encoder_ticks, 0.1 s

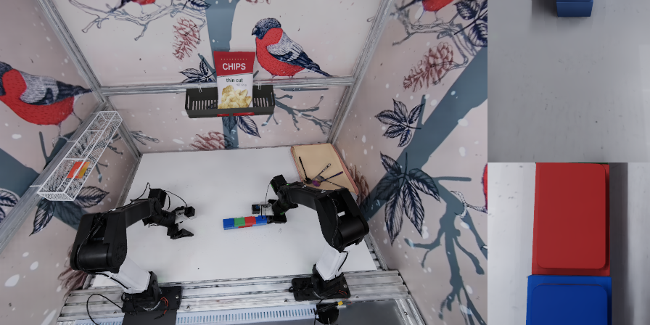R joints 19 101 56 -39 -20 -75, 273 -149 19, -2 37 -93, 100 6 0, 16. L joints 2 94 45 -39 43 87, 253 193 42, 3 -68 -73, -100 -5 1, 71. Camera -125 -28 871, 66 -2 -75, -5 -100 -2
2260,3194,2682,1603,1826,1199,16,2067,3122,2564,1608,2538,3038,71

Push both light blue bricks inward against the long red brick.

2260,3194,2682,1604,1826,1199,13,2067,3122,2564,1608,2538,3038,72
